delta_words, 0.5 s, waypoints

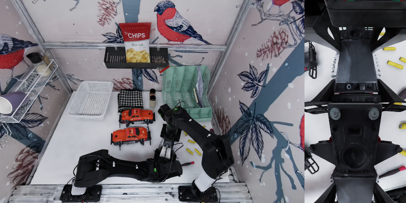R 122 782 374, 2 100 0, 95 -3 -30, 54. L 102 797 310, 27 49 83, 96 -3 -29, 62. Camera 903, 2 77 64, 100 -3 0

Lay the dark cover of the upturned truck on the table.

R up 7 tipaway 3 tipleft 10 close 41 L left 14 down 26 near 2 tipnear 2 cw 1 tipleft 5 close 41
